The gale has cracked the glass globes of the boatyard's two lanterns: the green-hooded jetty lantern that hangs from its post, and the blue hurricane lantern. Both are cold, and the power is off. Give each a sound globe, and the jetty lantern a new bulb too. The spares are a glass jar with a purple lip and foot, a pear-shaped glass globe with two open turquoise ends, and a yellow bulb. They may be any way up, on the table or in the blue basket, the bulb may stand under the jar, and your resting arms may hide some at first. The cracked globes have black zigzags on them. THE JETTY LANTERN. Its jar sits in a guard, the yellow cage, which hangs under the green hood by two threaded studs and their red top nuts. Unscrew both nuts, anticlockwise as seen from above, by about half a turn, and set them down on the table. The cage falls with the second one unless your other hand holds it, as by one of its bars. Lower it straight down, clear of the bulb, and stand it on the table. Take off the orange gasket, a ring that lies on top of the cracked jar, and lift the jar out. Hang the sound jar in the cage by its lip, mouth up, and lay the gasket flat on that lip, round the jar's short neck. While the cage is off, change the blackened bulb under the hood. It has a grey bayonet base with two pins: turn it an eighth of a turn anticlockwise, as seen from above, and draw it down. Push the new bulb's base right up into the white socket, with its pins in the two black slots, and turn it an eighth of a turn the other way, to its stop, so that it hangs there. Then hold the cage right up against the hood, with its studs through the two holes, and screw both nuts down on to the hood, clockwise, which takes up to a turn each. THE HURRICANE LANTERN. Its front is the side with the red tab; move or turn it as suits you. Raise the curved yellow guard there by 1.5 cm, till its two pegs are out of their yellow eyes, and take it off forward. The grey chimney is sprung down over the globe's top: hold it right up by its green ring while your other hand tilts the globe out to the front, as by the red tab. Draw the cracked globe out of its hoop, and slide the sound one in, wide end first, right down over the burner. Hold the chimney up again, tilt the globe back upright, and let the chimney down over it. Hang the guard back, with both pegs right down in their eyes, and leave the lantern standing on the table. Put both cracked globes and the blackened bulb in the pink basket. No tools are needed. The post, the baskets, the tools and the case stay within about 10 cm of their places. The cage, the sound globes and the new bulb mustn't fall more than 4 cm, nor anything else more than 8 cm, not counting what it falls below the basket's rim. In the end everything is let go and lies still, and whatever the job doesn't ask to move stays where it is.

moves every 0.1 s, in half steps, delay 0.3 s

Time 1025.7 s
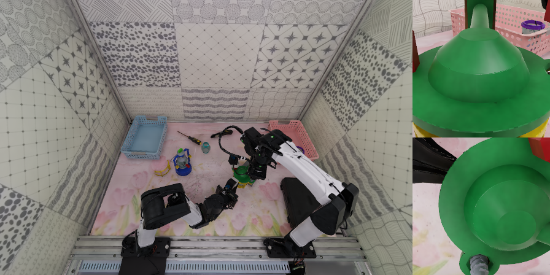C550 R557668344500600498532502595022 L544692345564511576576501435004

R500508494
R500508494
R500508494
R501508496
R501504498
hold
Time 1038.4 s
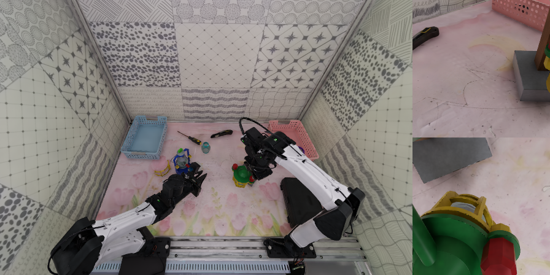C550 R557664343495599515547516413036 L501677352561530573577499436021

R485488506527474493492 L445482520489510513500
R482486509529474493492 L447482518487512514500
R480488509529474493495 L443484521487512514500
R478486510530474495500 L442484523487512516500
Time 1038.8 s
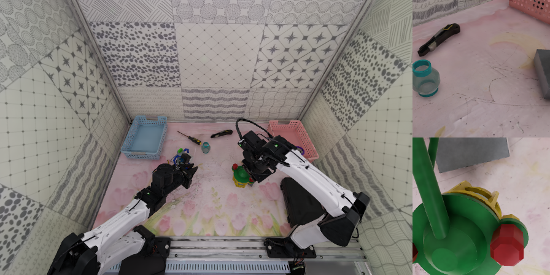C550 R555663342495597525557523422026 L492674357559536572577500437021

R478486512530474495500 L444492525484514517500
R476484512530474495500 L442500525482514517500
R474486513530474495500 L446508532478516518500
R471486516532474496500 L451518535474516519500
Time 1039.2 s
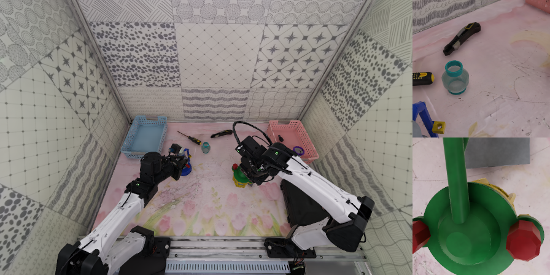C550 R552662341494594535569529433022 L480668364555541572579503438021

R471486516532474496500 L455524540472518521500
R464486520534470497500 L473524517477516514500
R454484522538466496500 L489520497484514508500
R444488525542462495500 L503518481488512503500
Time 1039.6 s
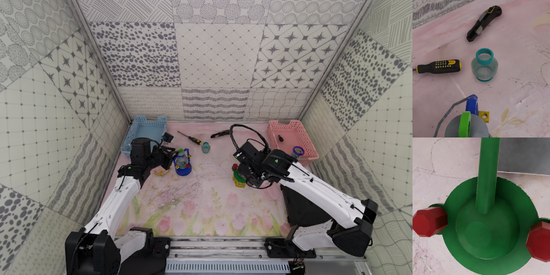C550 R549662342491589544578534448022 L469667373552552568578505437021

R437488528545460497500 L504510484492510500500
R432492532545460499500 L505506488496508499500
R428492535545460499500 L504504491496508499500
R417494538546458501500 L503502495496506499500
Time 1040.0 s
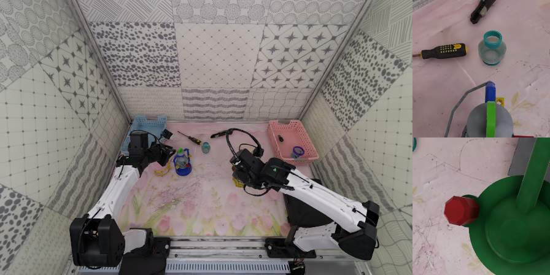C550 R543664343485583554588536469022 L467669374551558563575505435021

R408498538544456503500
R401502542544456503500
R395508543544456503500
R414502534534466504500
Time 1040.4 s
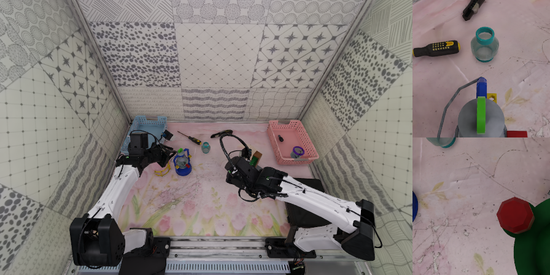C550 R534667346474574562593536495022 L468669373554559561573503432021

R412504535534466506495
R406502536537464507495
R416502528531470507495
R415510530530466505495
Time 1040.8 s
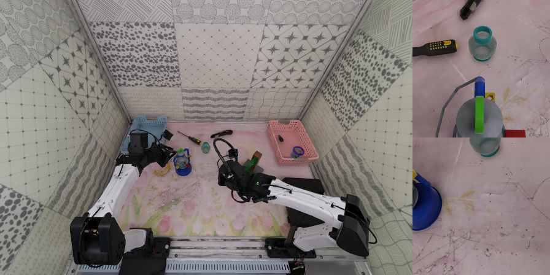C550 R525672351465565567593532518020 L468670372554559560573503432021

R408506534534464506500
R420500527529468507500
R418508527531466507500
R413506530533464508500
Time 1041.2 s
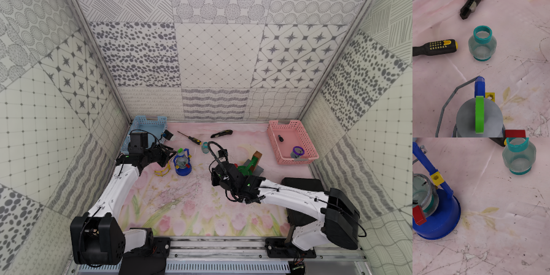C550 R515676355456557569590526536013 L468670372554559560573502432021

R424500528529470509500
R426508527528470505495
R428500525531468507495
R428500527531468507500
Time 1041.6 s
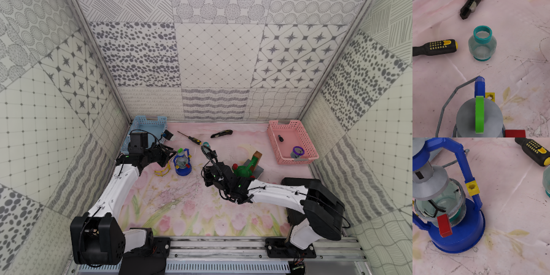C550 R505682359447551567583519552013 L468670372554559560573502432021

R437500526526474506500
R444490525522478507500
R448478524521482509500
R452476523519486510500
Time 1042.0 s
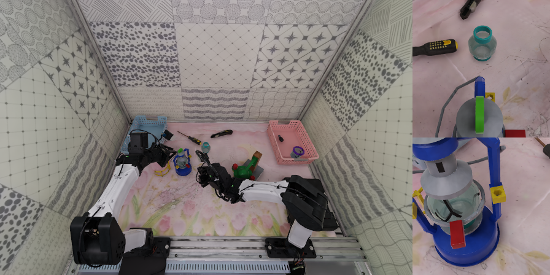C550 R499689362440548565577509564007 L468670372554559560573502432021

R459480519515488511500
R463486516513488509500
R465488517511490510500
R465486517511490510500
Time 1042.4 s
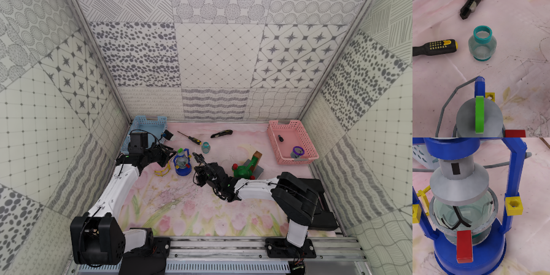C550 R495690364437545563572504569007 L468670372554559560573502432021

R465486517511492510500
R470482512509492510500
R474478511507494511500
R476478510507496513500
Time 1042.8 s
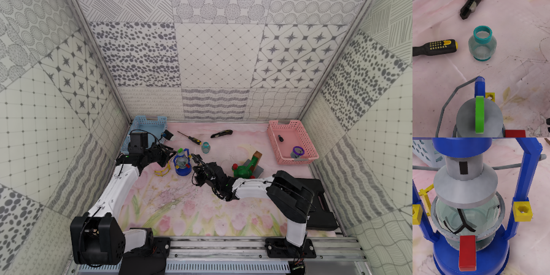C550 R493692365436544562570501571007 L468670372554559560573502432022

R478476510505496513500
R478478510505496513500
R478480510505496511500
R482482509504498509500
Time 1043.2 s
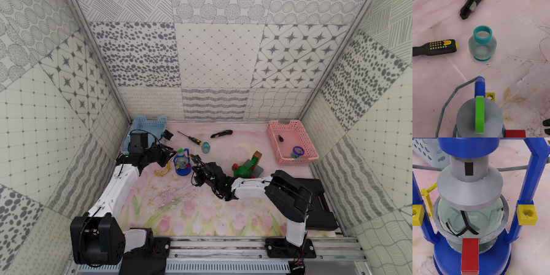C550 R492692365435544562569500572007 L468670372554559560573502432022

R487488505502498508500
R494492501
hold
hold
